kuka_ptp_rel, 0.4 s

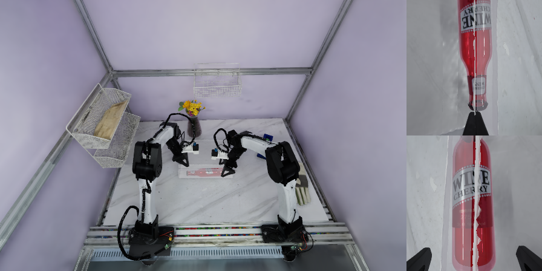R joints 25 123 91 -60 -37 -61, 314 -44 48, -28 52 -81, 95 2 -32, 93. L joints -11 127 103 -86 30 80, 330 153 77, -38 -45 -81, -91 2 41, 1. Camera -146 61 888, 65 0 -76, -2 -100 -1

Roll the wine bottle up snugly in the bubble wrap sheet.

R: PTP_REL {A1 0.56, A2 -2.27, A3 -3.52, A4 1.35, A5 0.07, A6 0.48}
R: GRIP(93.4)
L: PTP_REL {A1 0.01, A2 0.24, A3 1.00, A4 -0.85, A5 0.00, A6 -0.01}
L: GRIP(0.0)
